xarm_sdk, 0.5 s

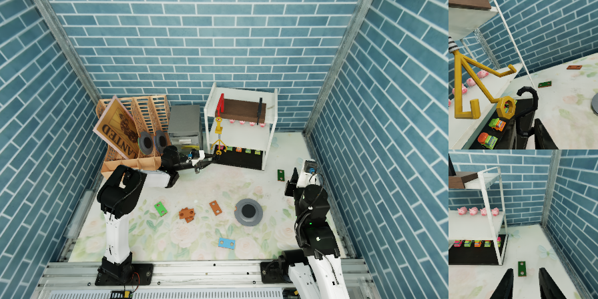R 257 -330 305, 97 -19 -17, -19 -98 4, 29. L 413 -25 178, 17 -98 2, -91 -17 -38, 21. Camera -128 -60 894, 64 -1 -77, -1 -100 1
right.set_servo_cartesian([256.6, -330.4, 305.5, 165.6, -80.0, 3.4])
right.set_gripper_position(267)
left.set_servo_cartesian([412.5, -25.4, 178.2, -87.4, -67.7, -172.5])
left.set_gripper_position(190)

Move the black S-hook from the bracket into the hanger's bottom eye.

right.set_servo_cartesian([256.6, -330.5, 305.4, 165.6, -80.0, 3.3])
right.set_gripper_position(265)
left.set_servo_cartesian([432.9, -23.8, 166.8, -89.3, -69.1, -171.7])
left.set_gripper_position(147)
